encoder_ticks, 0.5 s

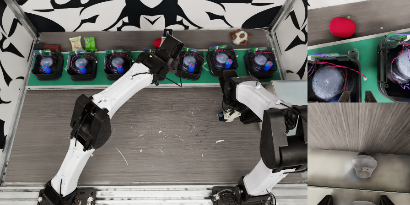R joints 7 104 62 -57 44 -84, 291 -392 73, -2 -70 -71, 100 3 -7, 50. L joints -41 140 128 -41 -20 -23, 504 -54 126, 65 -11 -75, -19 -98 -2, 16. Camera -17 -20 881, 41 2 -91, -1 -100 -2
2123,3226,2758,1405,2552,1092,50,1587,3635,3510,1578,1822,1790,16

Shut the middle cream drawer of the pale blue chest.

2084,3200,2747,1465,2560,1036,51,1587,3635,3510,1578,1822,1790,17
